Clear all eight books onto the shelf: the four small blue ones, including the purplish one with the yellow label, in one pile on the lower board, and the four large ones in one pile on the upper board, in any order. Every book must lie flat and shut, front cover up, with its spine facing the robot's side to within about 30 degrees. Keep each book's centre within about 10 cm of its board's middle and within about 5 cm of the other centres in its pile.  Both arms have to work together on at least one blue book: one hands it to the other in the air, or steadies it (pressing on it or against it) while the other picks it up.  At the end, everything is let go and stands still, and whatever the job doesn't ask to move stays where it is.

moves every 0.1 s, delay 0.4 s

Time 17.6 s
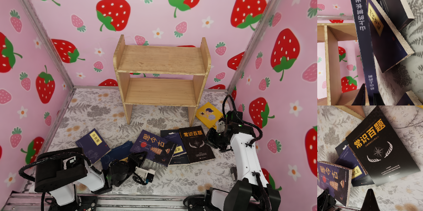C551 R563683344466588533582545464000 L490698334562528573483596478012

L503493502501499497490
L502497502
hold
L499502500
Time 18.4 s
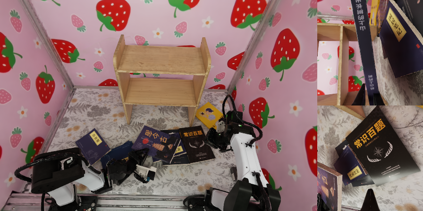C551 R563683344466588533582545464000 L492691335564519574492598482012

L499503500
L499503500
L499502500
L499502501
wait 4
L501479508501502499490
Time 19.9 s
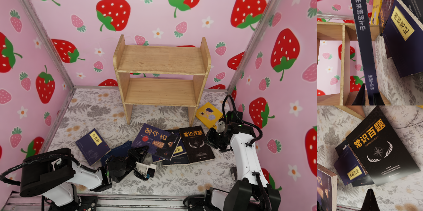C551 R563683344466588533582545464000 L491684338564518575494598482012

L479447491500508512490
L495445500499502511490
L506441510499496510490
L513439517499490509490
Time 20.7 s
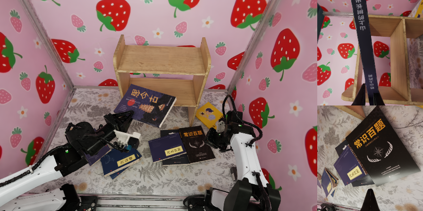C551 R563683344466588533582545464000 L480623344567500575504600496012

L512496571498484507490
L513517579497488507490
L513526577497491507490
L511522560499497505490
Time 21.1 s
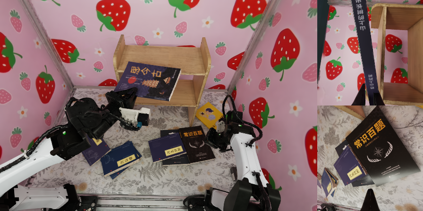C551 R563683344466588533582545464000 L485598352554498584505600499012

L510510547
L508502528504504499490
L507504516504504498490
L507505507504504499490
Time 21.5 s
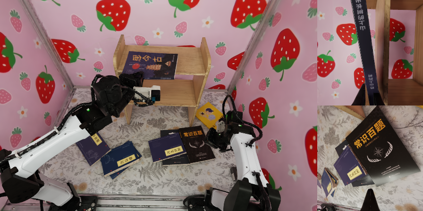C551 R563683344466588533582545464000 L488605375541507591498600494012

L508508504504503499490
L507510504502503501490
L506509504502503501490
L505506503502503501519
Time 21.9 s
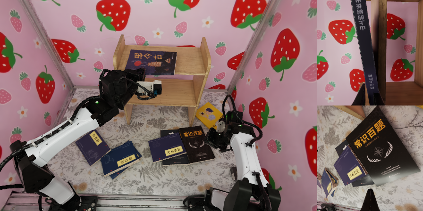C551 R563683344466588533582545464000 L488608384540506591498600494012

L505508503502502501519
L504510502501502501536
L504516501499502503521
L503520499498502504514
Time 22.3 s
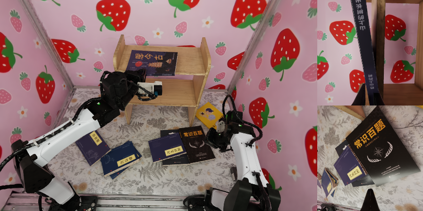C551 R563683344466588533582545464000 L489609385541505591499600495013

L503524496497502506500
L502525489496502506500
L501523484496502506500
L501521478496502507500
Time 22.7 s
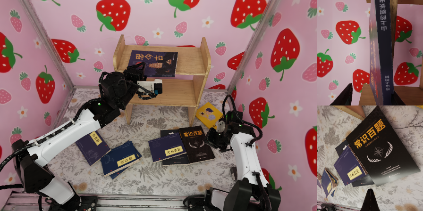C551 R563683344466588533582545464000 L489606385541498591504600500052

L501519474496501507500
L501520480496501507500
L501522487495500508500
L502527497494499509500
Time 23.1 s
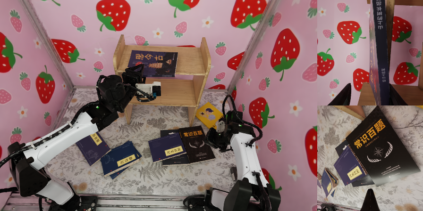C551 R563683344466588533582545464000 L488607380542498591505600500054

L504531501494500509500
L506532503493500510500
L506532502493501510500
L506531502493501510500
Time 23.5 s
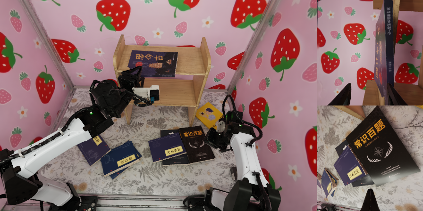C551 R563683344466588533582545464000 L487603374543495590507600502054

L506531502494501510500
L506529502494501509500
L505523502495501507500
L504513501497501504500
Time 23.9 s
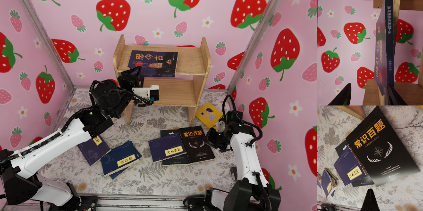C551 R563683344466588533582545464000 L487603374542495591507600502054

L503507501
L503505502
L502503502
L502502502
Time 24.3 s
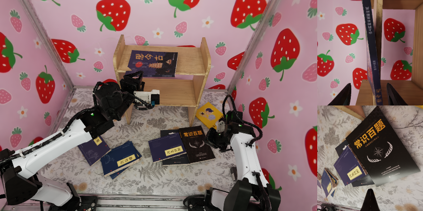C551 R563683344466588533582545464000 L487609374542502591500600497054

L502502501
L501501501
hold
hold
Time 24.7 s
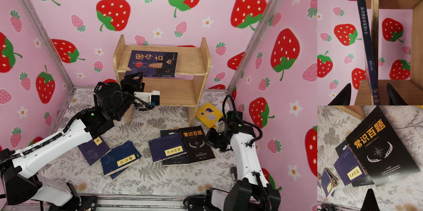C551 R563683344466588533582545464000 L488611374542504591499600496054

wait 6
R480508502498502502500 L518497498501500500477
R460516505496503503500 L536497495501500500477
R436526501494505506500 L532496495501499500464
R427533496492509508500 L514490498501498499476
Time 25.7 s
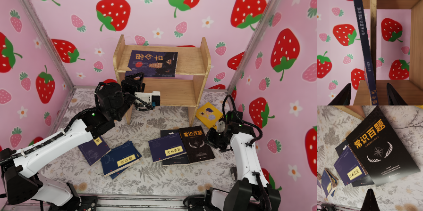C551 R563683344466588533582545464000 L488611374542504591498600496054

R433534492492512509500 L494483510503495497490
R441530493494514509500 L490478521503495496500
R461531497496514507500 L492482528503495497500
R475533500498512505500 L496488529502497498500
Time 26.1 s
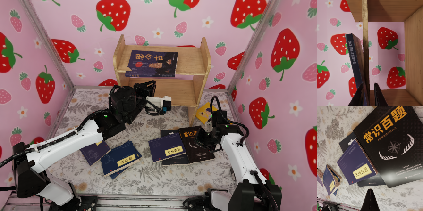C551 R545690344462588527581546465000 L501616372547508588495600494004

R490532503500510503500 L498490523
R496530505502507502500 L499489520
R498525505503504501500 L498487519
R498522505503502501500 L498486519
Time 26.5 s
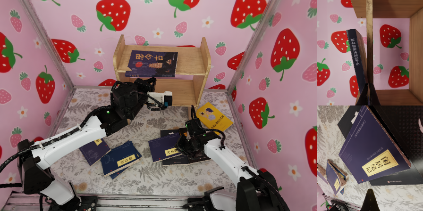C551 R529698339457587523576549457000 L499613377543505590497600496004

R498519503 L497485515
R499517502 L496485511
R499514500 L494485496
R500512499 L492485486
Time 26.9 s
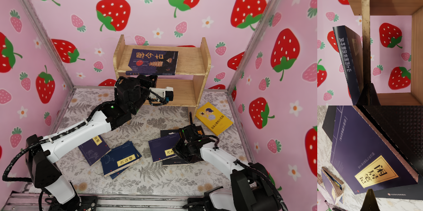C551 R528708340457587525572549451000 L500615384543506590497600495004

R500510498 L487487470
R501510497 L481487454501499499500
R501508496 L487501459498502501500
R501507495 L493516473495503504500
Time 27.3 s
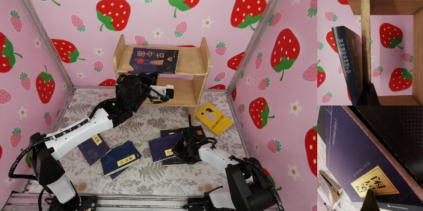C551 R527712341457586526571551451000 L501615386543506590497600495004

R501507495 L500548495487505509500
R502507495 L508576506481507514500
R502507494 L510589508476509515500
R502506495 L509597508474510515500
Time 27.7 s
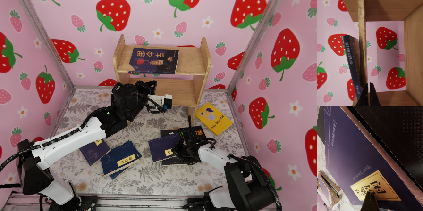C551 R527713342456586527571551452000 L500616375547508588495600494004

R501503497 L504598501471510513500
R501503497 L500595496470510512500
R502503496 L496590490469509510500
R502503496 L493589486469508509500
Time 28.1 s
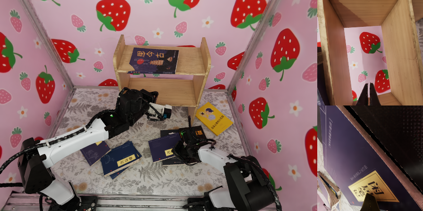C551 R527713341456586528571552452000 L502640376550531581479595476004

R502503496 L488587479467507508496
R502503496 L485585475466506508500
R502503497 L484575474469504506500
R502503497 L485567475472503505500
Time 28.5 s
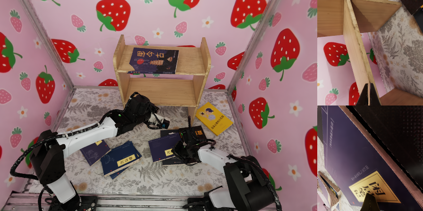C551 R527714341456586528571552452000 L502667376552557564465582454004

R502503497 L487557478478502503500
R502503497 L490550483483501502500
R502503497 L493541489489500501500
R502503497 L496533495494500500500
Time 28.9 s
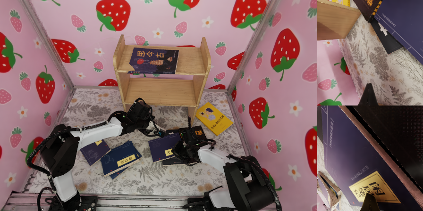C551 R527714341456585528571552452000 L499691370549576542457563435000

R502502497 L498525499497500499500
R501502497 L499521500
R501502498 L499517501
R501502498 L498515501
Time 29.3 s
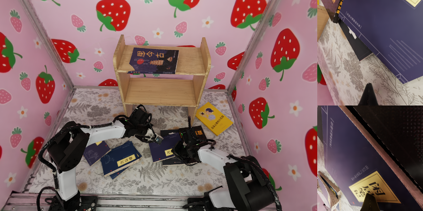C551 R527714341456585528571552452000 L496704366547583532454553429000

R501502498 L497513501
R501502498 L497512500
R501502498 L497510500
R501502498 L496509499497499500500
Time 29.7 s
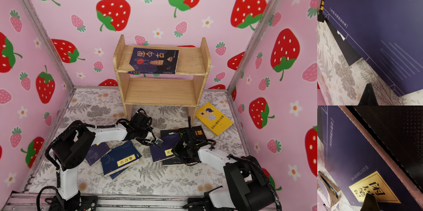C551 R527714341456585528571552452000 L496711366547582531454553429000

R501502498 L496507499497499500500
R501502498 L495506499497499500500
R501502498 L495506498496499501500
R501502498 L495506498496499501500
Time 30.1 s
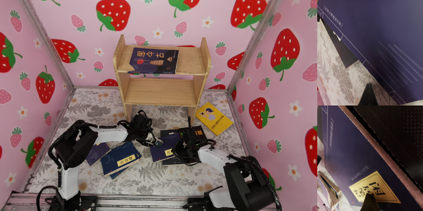C551 R527714341456585528571552452000 L497713366548582532455554429000

R501502498 L495506498496499501500
R501502498 L495505498496499501500
R501502498 L496504498497500501500
R501502498 L498502497
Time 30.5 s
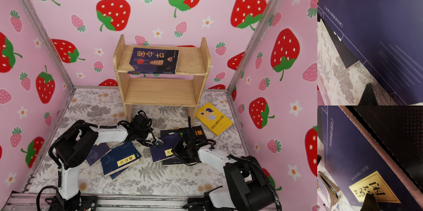C551 R527714341456585528571552452000 L497713366549581532455555429000

R501502498
R501502498
R501502498
R501502498 L501498501
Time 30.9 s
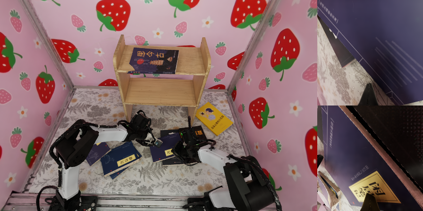C551 R527714341456585528571552452000 L496715366548582530455553428000

R501502498 L501498501
R501502498 L501498501
R501502498 L501498501
R501502498 L501498501
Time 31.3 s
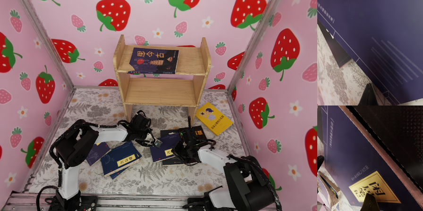C551 R527714341456585528571552453000 L496715365548583529455551427000

R501502498 L501498501
R501502498 L501498501
R501503498 L503498497
R501505498 L504498494501501500500
R501505498 L504499491501502500500
R501505498 L504499489
R501504498 L496499480501502500500
R501504498 L489499472501503500500
R501504498 L484499461499504500500
R502505498 L484501455498505501500
R503505498 L487504451497507502500
R503505498 L490506449496508502500
R503505498 L492509445495510503500
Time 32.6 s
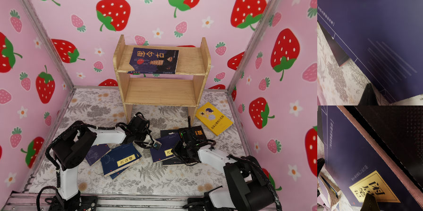C551 R527714341456585528571552453000 L494714363549581532456554429000

R503504498 L491511446495510504500
R503504499 L492511449496510504500
R503504498 L492511450496510504500
R503504498 L498503455498511502500
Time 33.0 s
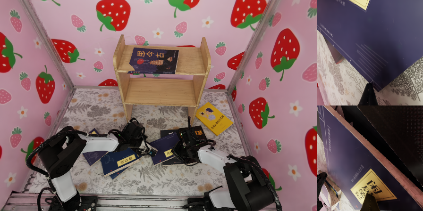C551 R526714341456585528571553453000 L490712353552580531454557432000

R503504498 L504495461501511499500
R503504498 L509493463502512498500
R503505498 L510495462501512499500
R503505498 L513496464501512499500
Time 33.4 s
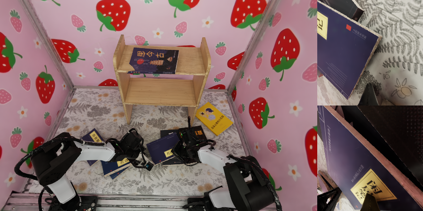C551 R526714341456585528571553453000 L488716337551583522445551434000

R503504498 L514495466502512498500
R503504498 L516496467501512499500
R503505498 L517496468501512499500
R503505498 L521495471501512498500
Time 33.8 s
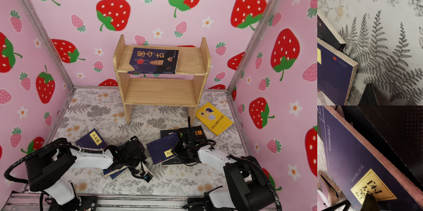C551 R526714341456585528571553453000 L492716324553583514436551442000

R503504498 L525495473501511498500
R503504498 L529495476501510498500
R503505498 L530498477501510499500
R503504498 L520499485501506500500
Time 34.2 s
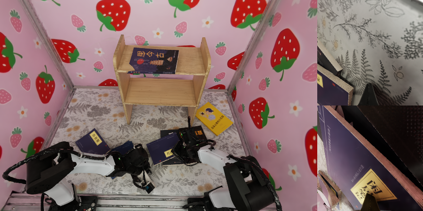C551 R526714341456585528571553453000 L496716315554583508430551449000

R503504498 L510499493501503500500
R503505498 L496495497502501499514
R503505498 L487491498503500497507
R503505498 L488492504508499491512
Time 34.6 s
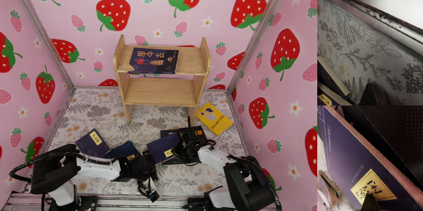C551 R526714341456585528571553453000 L506715307557582502425552459000

R503505498 L494491512513498485506
R503505498 L503490521517497480519
R503504498 L507485529520495477514
R503505498 L503481531522493476520
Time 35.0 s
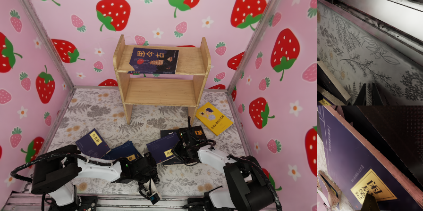C551 R526714341456585528571553453000 L504715306557582502425553459010

R503505498 L499479530522492477513
R503505498 L495476528522492478518
R503505498 L491473526521491479512
R503505498 L489470523519491480514
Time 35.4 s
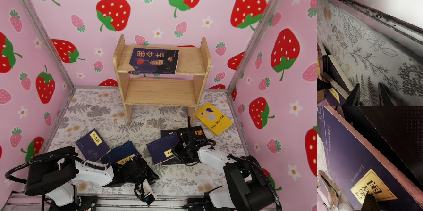C551 R526714341456585528571553453000 L502714309570571511436568465032

R503505498 L488468520518491481508
R503504498 L494470516514493485500
R503504498 L498475513510495489500
R503505498 L500481510507496492500
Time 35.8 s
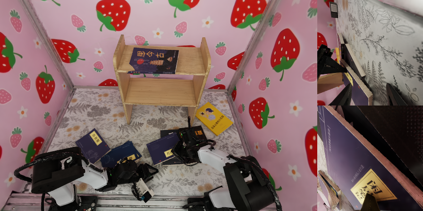C551 R526714341456585528571553453000 L499711315581552527453585476056

R503504498 L498487508505496495500
R503505498 L497491507504497497500
R503505498 L496494506503497498500
R503505498 L496495505503497498500
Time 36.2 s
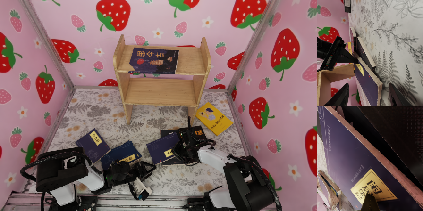C551 R526714341456585528571553453000 L498706317585541533463591482060

R503504498 L498496503502498499500
R503504498 L499497502
R503505498 L500498500
R503504498
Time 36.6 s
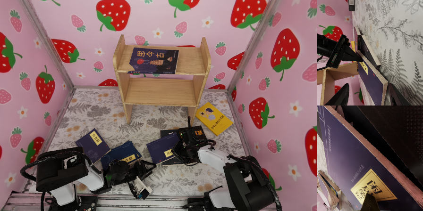C551 R526714341456585528571553453000 L498705318585539535465592483060

R503505498 L501498499
R503505498 L501498499
R503505498
R503504498
